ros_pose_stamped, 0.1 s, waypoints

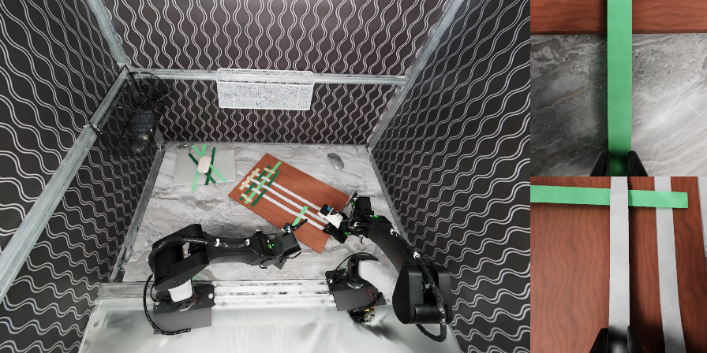R 189 -250 40, 35 43 -83, 75 -66 -3, 14. L 120 -31 31, 31 -27 -91, -65 -76 0, 14. Camera -142 83 885, 59 -11 -80, -12 -99 4
right_pose: {position: {x: 0.1890, y: -0.2499, z: 0.0396}, orientation: {x: -0.874, y: -0.391, z: -0.257, w: 0.131}}
right_gripper: {position: 0.0137}
left_pose: {position: {x: 0.1199, y: -0.0315, z: 0.0311}, orientation: {x: 0.916, y: -0.342, z: 0.195, w: 0.072}}
left_gripper: {position: 0.0141}

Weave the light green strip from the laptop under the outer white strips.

right_pose: {position: {x: 0.1885, y: -0.2500, z: 0.0297}, orientation: {x: -0.867, y: -0.401, z: -0.268, w: 0.128}}
right_gripper: {position: 0.0091}
left_pose: {position: {x: 0.1236, y: -0.0335, z: 0.0291}, orientation: {x: 0.916, y: -0.343, z: 0.196, w: 0.070}}
left_gripper: {position: 0.0070}
